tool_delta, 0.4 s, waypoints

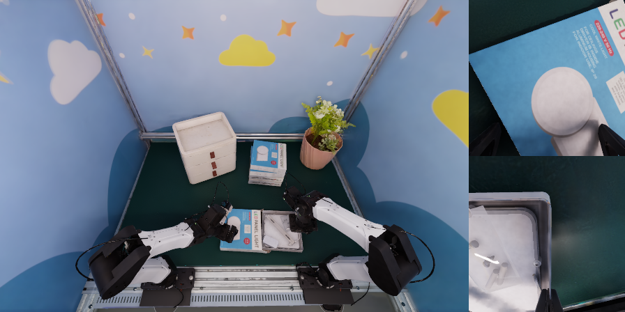R 294 827 296, 15 99 0, 98 -15 -11, 2. L -21 860 318, 48 80 35, 82 -27 -51, 93. Camera 897, 1 76 65, 100 -1 0

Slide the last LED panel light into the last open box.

R499482507503497502498 L474486504507489501501
